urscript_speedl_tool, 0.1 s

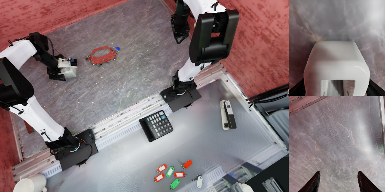R 157 557 488, 8 100 -1, 12 -2 -99, 60. L -481 689 361, 0 100 -1, 19 -1 -98, 90. Camera 714, -2 95 30, 100 2 0

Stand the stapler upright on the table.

speedl(in_tool([0.112, 0.046, 0.003, -0.03, -0.04, 0.73]), a=5) # right
rq_move(97) # right
speedl(in_tool([0.001, -0.001, -0.014, 0.00, 0.00, 0.00]), a=5) # left
rq_move(19) # left
